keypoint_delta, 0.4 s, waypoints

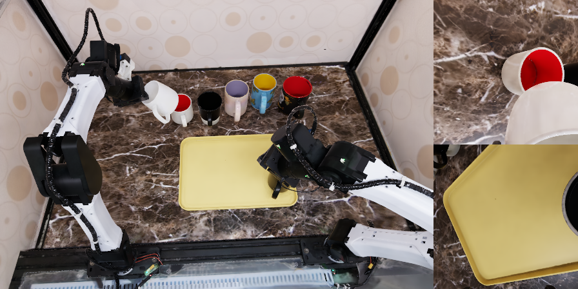R 127 649 317, -36 82 44, 74 54 -41, 49. L -242 653 560, 32 84 44, 93 -38 4, 7. Camera 837, -1 86 51, 100 2 0

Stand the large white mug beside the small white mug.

R473519452612553497641485486 L491512519403531485414508487
